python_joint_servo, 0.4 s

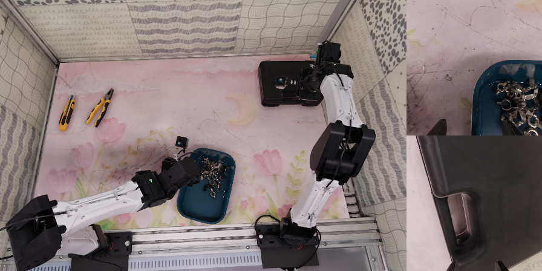R joints -13 118 105 -52 -5 -94, 488 -407 123, 40 -1 -92, 90 -16 40, 33. L joints -62 86 50 -19 -27 -37, 235 17 102, 61 -26 -75, -30 -95 8, 49. Camera -8 -29 924, 38 -2 -92, -5 -100 0
right.servo_j([-0.235, 2.067, 1.829, -0.906, -0.090, -1.633])
right.gripper.move(0.033)
left.servo_j([-1.084, 1.500, 0.880, -0.329, -0.463, -0.652])
left.gripper.move(0.049)

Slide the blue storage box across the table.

right.servo_j([-0.225, 2.123, 1.932, -1.021, -0.049, -1.716])
right.gripper.move(0.032)
